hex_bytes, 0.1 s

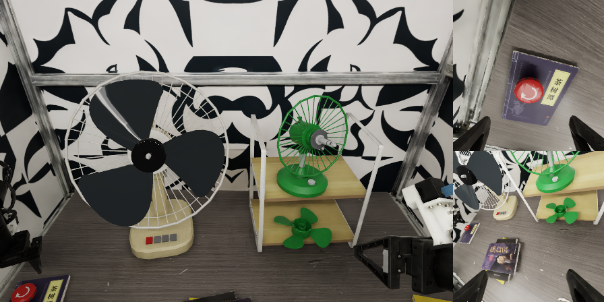R 245 380 319, -49 51 71, 87 36 33, 90. L -467 574 415, 0 100 -2, 91 0 40, 90. Camera 671, 0 52 85, 100 0 0

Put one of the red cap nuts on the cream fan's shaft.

8008008008008008000087F47FD8897ED7E38003D2
